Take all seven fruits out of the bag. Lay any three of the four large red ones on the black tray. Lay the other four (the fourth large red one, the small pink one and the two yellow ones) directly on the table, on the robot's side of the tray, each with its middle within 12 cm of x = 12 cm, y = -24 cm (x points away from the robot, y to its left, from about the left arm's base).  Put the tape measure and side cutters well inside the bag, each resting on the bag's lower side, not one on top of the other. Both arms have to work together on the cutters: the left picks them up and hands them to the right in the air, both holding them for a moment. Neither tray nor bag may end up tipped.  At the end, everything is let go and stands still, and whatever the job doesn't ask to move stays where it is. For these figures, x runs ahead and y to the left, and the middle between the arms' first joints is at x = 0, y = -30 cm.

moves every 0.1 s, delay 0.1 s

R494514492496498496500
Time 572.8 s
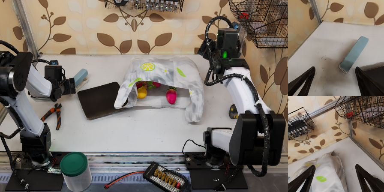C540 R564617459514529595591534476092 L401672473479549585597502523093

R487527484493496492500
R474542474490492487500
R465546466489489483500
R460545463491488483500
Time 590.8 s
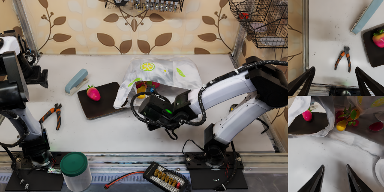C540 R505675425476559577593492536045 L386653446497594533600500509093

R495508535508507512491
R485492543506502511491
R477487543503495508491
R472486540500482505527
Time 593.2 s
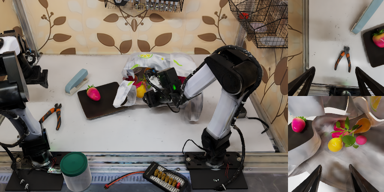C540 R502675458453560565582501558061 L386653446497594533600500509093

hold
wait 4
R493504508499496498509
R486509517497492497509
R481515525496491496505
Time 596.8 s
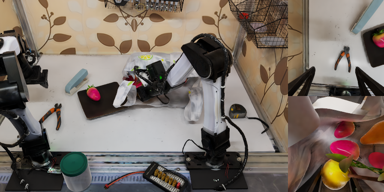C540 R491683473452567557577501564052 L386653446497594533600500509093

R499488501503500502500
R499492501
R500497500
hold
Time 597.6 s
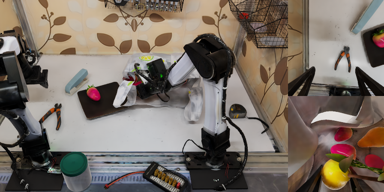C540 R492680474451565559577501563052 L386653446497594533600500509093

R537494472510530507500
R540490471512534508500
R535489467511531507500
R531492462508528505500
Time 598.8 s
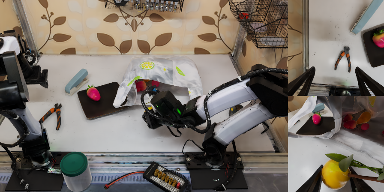C540 R498674423450561561577501563052 L386653446497594533600500509093

R451502465493471494500
R430494472497474499500
R418497477499479501500
R416499482501483503500
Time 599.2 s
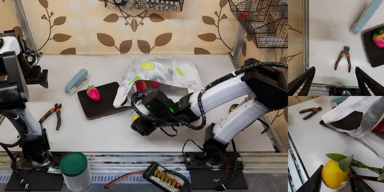C540 R482675415441567544560500580052 L386653446497594533600500509093

R418496486502486505500
R419495487503487506500
R430499489502489505500
R441503491502490504500
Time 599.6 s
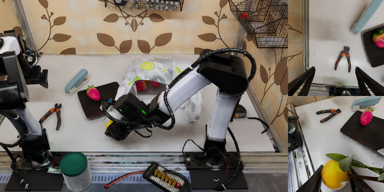C540 R457675410433565536548501588052 L386653446497594533600500509093

R456511496501493502500
R464517501501496501500
R477523504500498499500
R486525506500500498500
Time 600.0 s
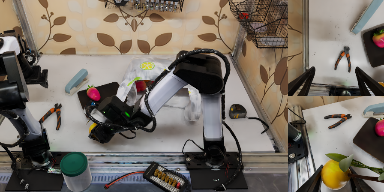C540 R446680410430564533543501590052 L386653446497594533600500509093

R492517505500500498515
R493510504500501500515
R494504504500500501510
R495504503
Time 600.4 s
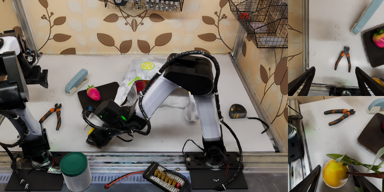C540 R445683410431565532542500591066 L386653446497594533600500509093

R496506503
R497506503
R498506503
R499504503
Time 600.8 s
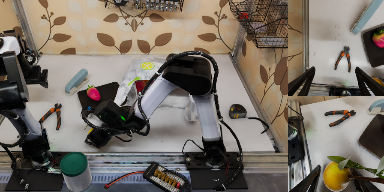C540 R444684410431565532542501591066 L386653446497594533600500509093

R499501502
R499500502
hold
hold
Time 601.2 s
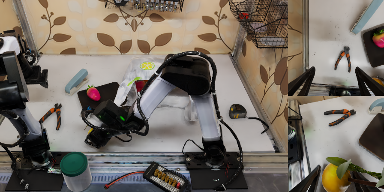C540 R444684410431565532542501591066 L386653446497594533600500509093

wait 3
R517498495500502497500
R534496490500503494500
R549490490500506494500
R558483491500508495500
R567486500500513497500
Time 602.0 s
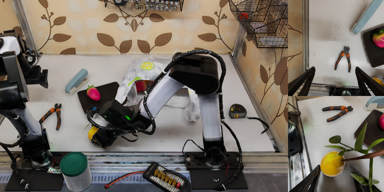C540 R454681409433567534544499590066 L386653446497594533600500509093

R579494508500517496500
R591504513499520493500
R595508516499522492500
R593504520500524494500
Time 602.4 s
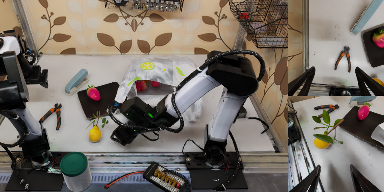C540 R479676411440567543558500581066 L386653446497594533600500509093

R592502522501526496500
R578501528504532501495
R565503532507538505495
R544509533509539506491
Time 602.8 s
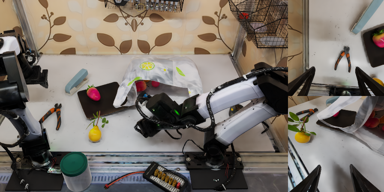C540 R496671417447561559575503566062 L386653446497594533600500509093

R531510533511540507491
R518507536511536508491
R510500537512531509491
R502493541509520508491
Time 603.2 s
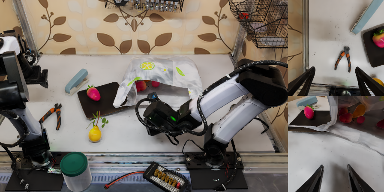C540 R503679426470558576592497539049 L386653446497594533600500509093

R495488544507511506491
R494487545505504504491
R493491541503497501491
R494490536502489500491
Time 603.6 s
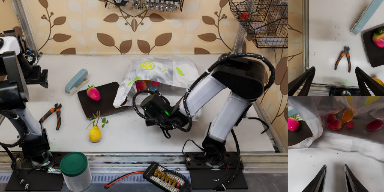C540 R504677441478553582597500526036 L386653446497594533600500509093

R495488533502484500491
R492485532502479500491
R489484531503475501491
R481488534504469501540
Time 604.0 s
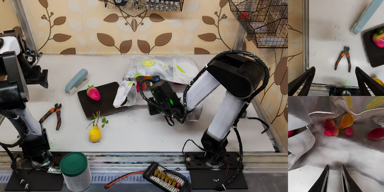C540 R506675454470553579593500536023 L386653446497594533600500509093

R476495536504465501540
R474503535503464500540
R474504533502465501521
R479502524502473502512
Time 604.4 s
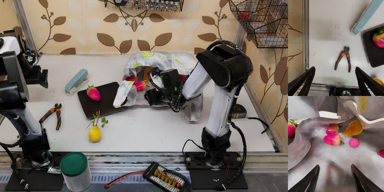C540 R504678469451555568582501558082 L386653446497594533600500509093

R485502516501481502500
R489501503501488501500
R492500497500492501500
R493498495500494501500
